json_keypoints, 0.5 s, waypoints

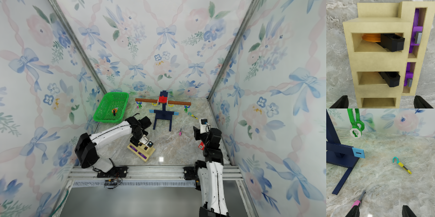R 248 -299 225, 90 15 -42, 17 -99 0, 47. L 189 113 126, 0 1 -100, -83 56 1, 74. Camera -121 -56 898, 63 0 -78, 0 -100 0
{"right": {"points": [140.5, -317.0, 275.3, 242.5, -266.1, 225.0, 253.6, -332.2, 225.3]}, "left": {"points": [189.3, 111.8, 246.2, 149.7, 139.4, 126.7, 227.7, 86.4, 125.8]}}

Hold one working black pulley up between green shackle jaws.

{"right": {"points": [140.9, -316.3, 276.4, 242.8, -266.4, 225.0, 253.4, -331.9, 225.3]}, "left": {"points": [191.0, 109.5, 217.5, 152.3, 136.9, 97.3, 231.0, 82.6, 97.6]}}
